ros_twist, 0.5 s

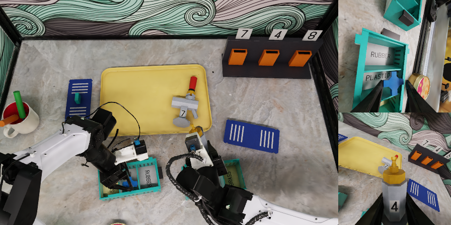R 260 -91 136, 90 3 -43, 19 -93 33, 40. L 181 117 59, -38 -52 -76, -79 -24 57, 49. Camera 3 2 901, 43 -1 -90, 0 -100 0

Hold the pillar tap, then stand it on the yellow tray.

right_twist: {linear: {x: -0.010, y: 0.001, z: 0.022}, angular: {x: 0.23, y: 0.11, z: 0.09}}
right_gripper: {position: 0.000}
left_twist: {linear: {x: -0.001, y: -0.001, z: 0.001}, angular: {x: -0.01, y: 0.00, z: 0.00}}
left_gripper: {position: 0.066}
